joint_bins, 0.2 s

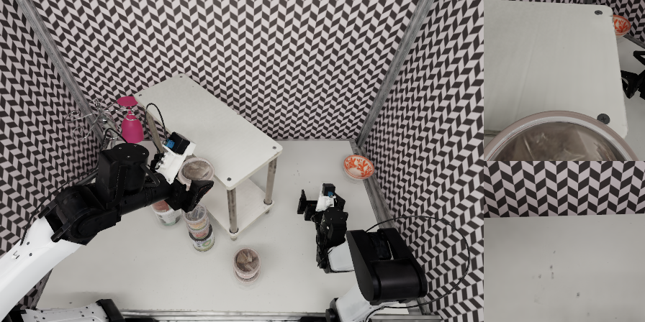R joints 4 91 14 68 5 2, 377 -297 127, 98 -3 -18, -4 -100 0, 90. L joints -45 68 86 -44 -1 0, 259 58 396, 64 -62 -45, -69 -72 1, 80. Camera -107 -48 883, 64 0 -77, 0 -100 -1

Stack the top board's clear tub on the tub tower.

128 128 128 128 128 128 255 114 118 106 142 126 127 113
